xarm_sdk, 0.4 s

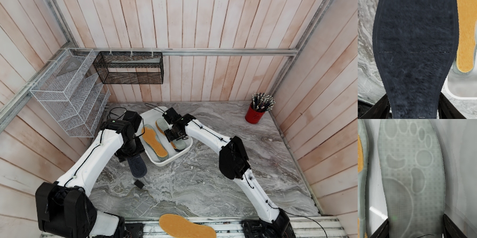R 453 81 44, 38 19 -91, 50 -87 2, 65. L 280 263 151, 14 10 -99, 47 -88 -2, 62. Camera -51 61 801, 63 -1 -77, -2 -100 0
right.set_servo_cartesian([452.7, 80.7, 43.6, 178.7, -24.9, 30.4])
right.set_gripper_position(580)
left.set_servo_cartesian([280.2, 262.6, 151.0, -178.7, -9.7, 27.9])
left.set_gripper_position(553)

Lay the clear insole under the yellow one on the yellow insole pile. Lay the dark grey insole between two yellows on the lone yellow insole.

right.set_servo_cartesian([462.9, 90.8, 48.2, 179.3, -28.7, 30.1])
right.set_gripper_position(221)
left.set_servo_cartesian([282.2, 264.0, 160.0, -179.8, -11.5, 28.6])
left.set_gripper_position(192)
